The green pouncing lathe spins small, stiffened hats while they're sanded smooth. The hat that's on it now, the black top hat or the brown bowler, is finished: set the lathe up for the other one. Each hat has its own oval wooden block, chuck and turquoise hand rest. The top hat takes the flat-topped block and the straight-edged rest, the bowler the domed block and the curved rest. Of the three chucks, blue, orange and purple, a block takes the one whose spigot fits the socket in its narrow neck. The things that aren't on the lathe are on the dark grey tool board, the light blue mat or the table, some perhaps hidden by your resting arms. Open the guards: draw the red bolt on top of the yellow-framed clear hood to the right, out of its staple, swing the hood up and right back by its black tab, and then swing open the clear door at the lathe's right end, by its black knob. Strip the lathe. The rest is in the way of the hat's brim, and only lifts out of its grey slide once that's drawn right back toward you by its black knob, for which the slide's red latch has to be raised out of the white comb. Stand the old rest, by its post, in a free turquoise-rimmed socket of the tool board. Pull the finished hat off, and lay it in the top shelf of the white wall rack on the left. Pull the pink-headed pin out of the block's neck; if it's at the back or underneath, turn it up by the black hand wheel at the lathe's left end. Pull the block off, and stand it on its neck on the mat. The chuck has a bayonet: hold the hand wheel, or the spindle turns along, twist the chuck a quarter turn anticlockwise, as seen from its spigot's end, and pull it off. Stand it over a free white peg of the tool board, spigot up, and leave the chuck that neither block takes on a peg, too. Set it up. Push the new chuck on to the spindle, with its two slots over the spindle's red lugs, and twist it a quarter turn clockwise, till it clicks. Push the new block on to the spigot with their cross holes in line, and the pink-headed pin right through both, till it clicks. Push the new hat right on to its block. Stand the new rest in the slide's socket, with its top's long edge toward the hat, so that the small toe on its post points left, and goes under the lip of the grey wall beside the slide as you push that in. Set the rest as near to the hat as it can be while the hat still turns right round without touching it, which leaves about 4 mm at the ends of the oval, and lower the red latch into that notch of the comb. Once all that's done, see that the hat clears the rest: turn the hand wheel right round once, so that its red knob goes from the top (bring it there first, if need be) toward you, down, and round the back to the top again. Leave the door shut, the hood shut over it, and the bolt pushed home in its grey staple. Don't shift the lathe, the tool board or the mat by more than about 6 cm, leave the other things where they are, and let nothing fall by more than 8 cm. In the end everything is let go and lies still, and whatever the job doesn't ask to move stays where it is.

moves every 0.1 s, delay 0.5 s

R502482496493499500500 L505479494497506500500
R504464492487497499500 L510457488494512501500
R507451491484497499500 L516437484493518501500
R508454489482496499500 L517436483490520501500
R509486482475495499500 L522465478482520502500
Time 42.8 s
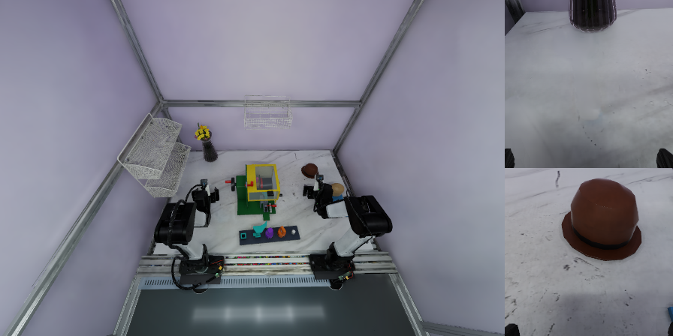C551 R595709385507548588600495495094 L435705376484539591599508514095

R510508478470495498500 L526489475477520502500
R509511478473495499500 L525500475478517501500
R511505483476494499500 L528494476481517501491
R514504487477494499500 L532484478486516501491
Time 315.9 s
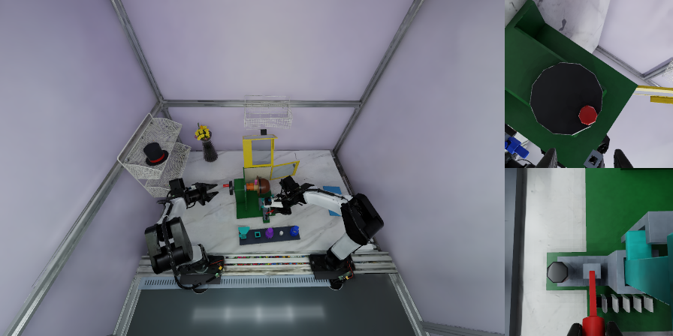C551 R530709344448585495491501600014 L457680361579531553494418557037

R498500512
R499500509
R499500506
R499500506
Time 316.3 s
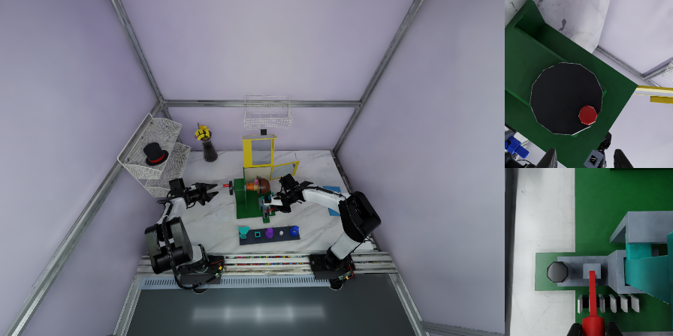C551 R530709346448585495491501600014 L457680361579531553494418557037

R499500506
R499500506
R499500506
R499500506
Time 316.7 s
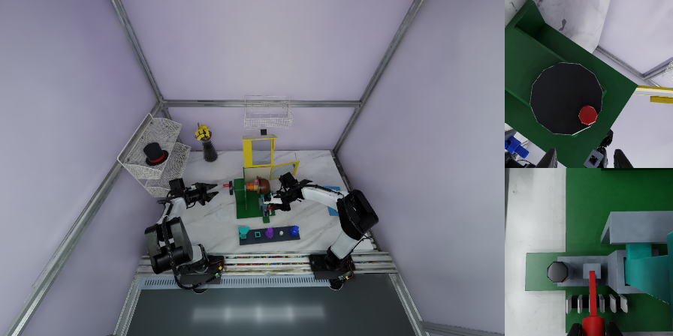C551 R530709348448585495491501600014 L457680361579531553494418557037

R499500506
R499500508
R499500509
R499500509
R499500508
R499500507
R499500506
R499500506
R499500506
R499500506
R499500506
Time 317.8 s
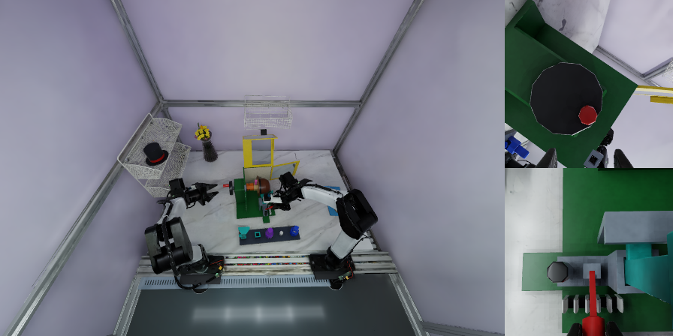C551 R530709348448585495491501600014 L457680361579531553494418557037

R499500506500500502500
R499501506499500504500
R500501506499499505500
R499502504499499507500
R499502503499499509500
R499503501499499512500
R499504501498499513500
R499504500498499513500
R500503501499499513500
R500504501499499514500
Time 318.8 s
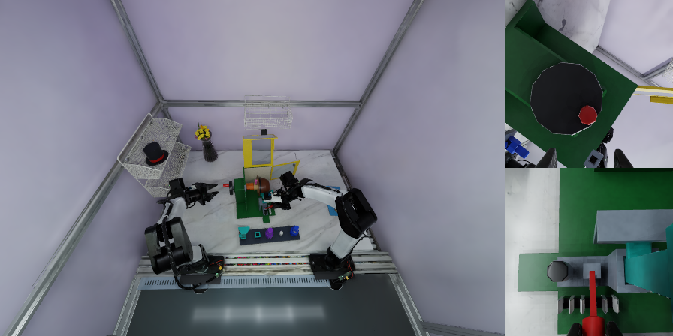C551 R530709349445583494491501600014 L457680361579531553494418557037

R500504500498499514500
R500503500498499514500
R500503500498499514500
R500503499498499515500
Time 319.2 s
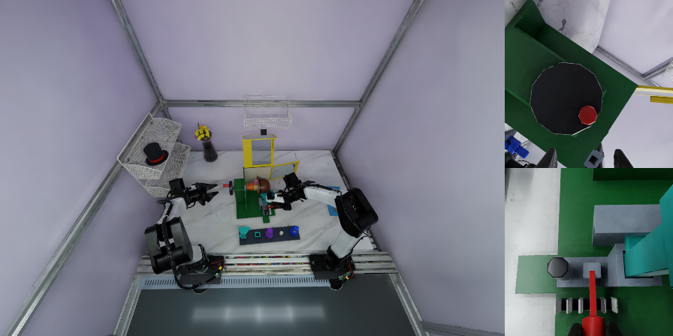C551 R530710350436576494491501600014 L457680361579531553494418557037

R500504499498499517500
R500505499498499519500
R499505498498499520500
R499505498498499520500
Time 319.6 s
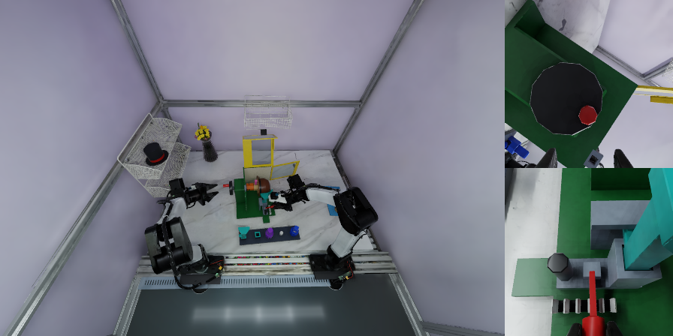C551 R531711350426567493491501600014 L457680361579531553494418557037

R498504498498499520490
R498504498498499520504
R498504498498499520500
R498503498498499520500
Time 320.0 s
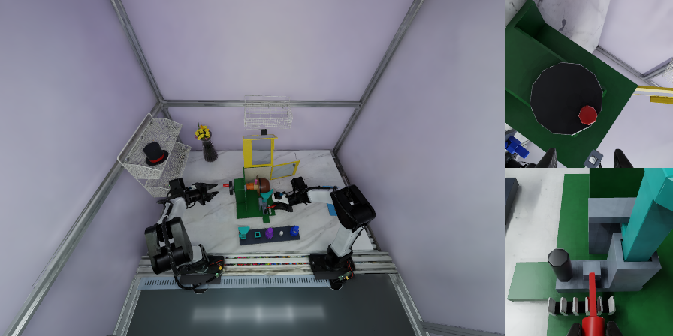C551 R531713351416554492491501600014 L457680361579531553494418557037

R498502498498499514490
R498502499498499507490
R498502498498500502504
R498504498
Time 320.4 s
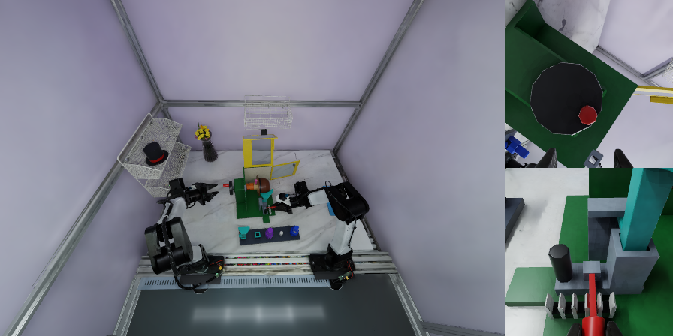C551 R531715351407535492491500600014 L457680361579531553494418557037

R499504498498500499517
R499504498499500499516
R499503498499500499511
hold
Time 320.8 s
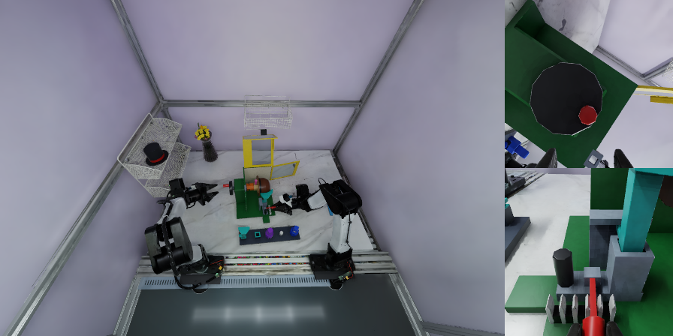C551 R531715351403523491490500600014 L457680361579531553494418557037

R502499501
R502499501
R502499501
hold
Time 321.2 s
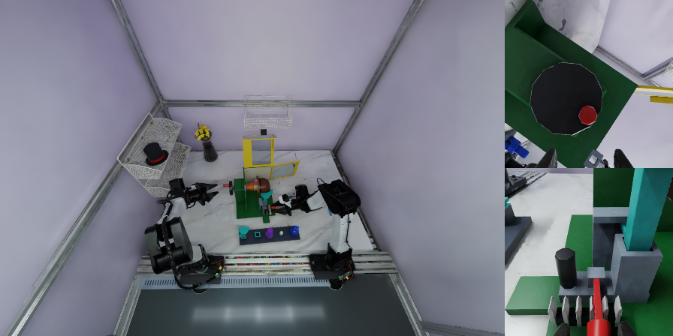C551 R530716350403524490490501599029 L457680361579531553494418557037

R509497501
R516495501
R522491502
R522485502502499499500
R519477499503497497500
R516471497503496496500
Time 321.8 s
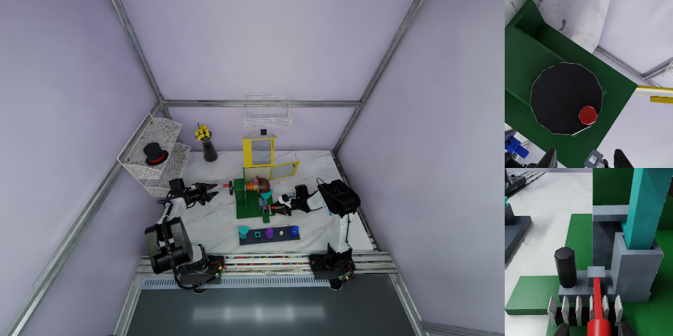C551 R530717350404525490490502599029 L457680361579531553494418557037

R514469494502497494500
R515471492501498492500
R516473491500498490500
R516472493500499489500
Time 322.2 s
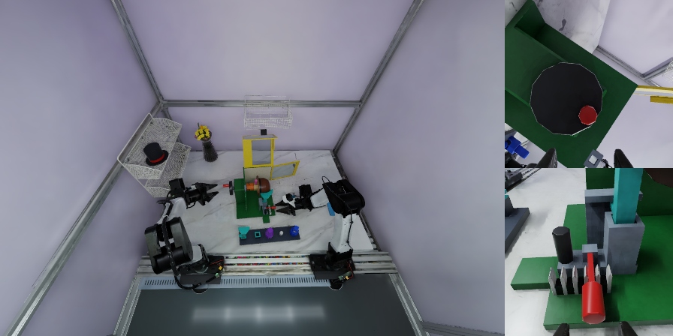C551 R537716351404527492493503600029 L457680361579531553494418557037

R512480494500499492500
R507487494500499495500
R504494495499499497500
R502494498
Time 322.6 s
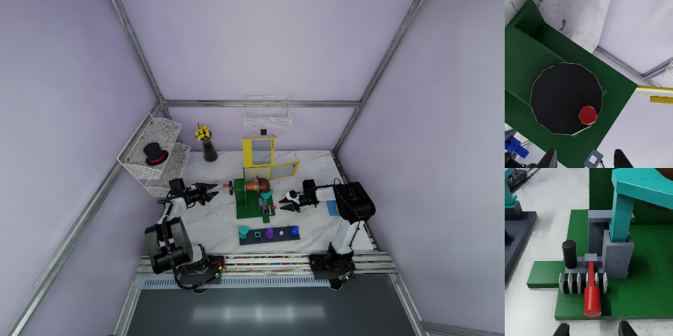C551 R542707351406534491491501600029 L457680361579531553494418557037

R501493500
R501492502
R501492502
R501493502
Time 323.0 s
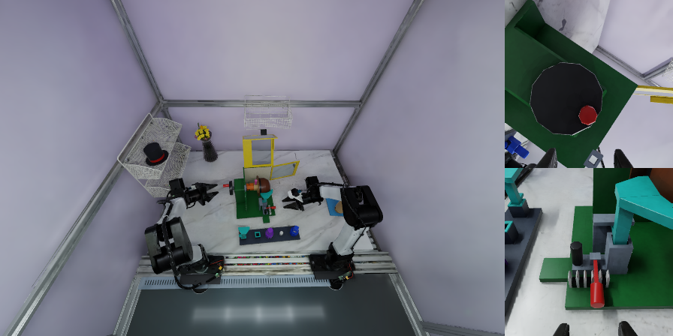C551 R544704350409540491491502600029 L457680361579531553494418557037

R500496501
hold
hold
hold
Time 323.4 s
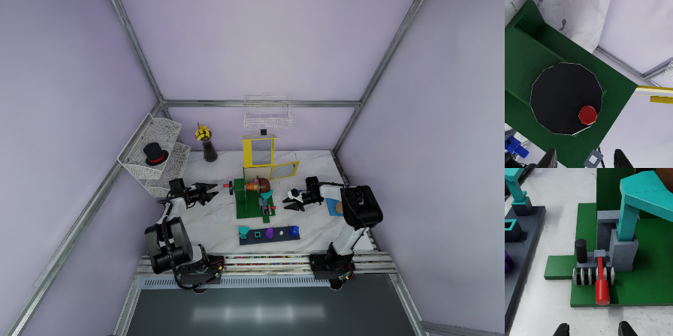C551 R544703350409540490490502599029 L457680361579531553494418557037

R494508501500500502500
R489516502500500503500
R484524503499500505500
R481531501496500506500
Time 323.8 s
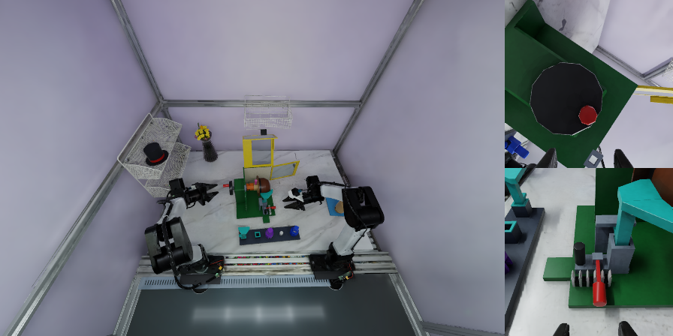C551 R545702350409540491490501600029 L457680361579531553494418557037

R479530500496500506500
R477524501498500506500
R475516501499500505500
R475513500499501505500
R479510499498501504500
